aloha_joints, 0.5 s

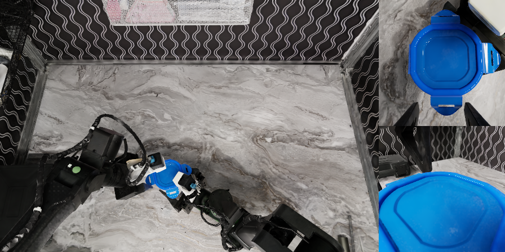R joints 48 110 30 71 -10 -2, 278 48 92, 52 84 -16, 85 -53 0, 77. L joints -23 82 65 -51 25 46, 269 112 153, 14 -52 -84, -96 -28 0, 53. Camera 79 -23 911, 41 2 -91, 1 -100 -2
[-0.400, 1.436, 1.142, -0.892, 0.435, 0.800, 0.57, 0.841, 1.920, 0.518, 1.236, -0.167, -0.036, 0.82]

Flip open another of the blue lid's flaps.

[-0.194, 1.596, 1.310, -1.134, 0.726, 1.329, 0.58, 0.643, 1.941, 0.653, 1.066, -0.757, -0.151, 0.39]
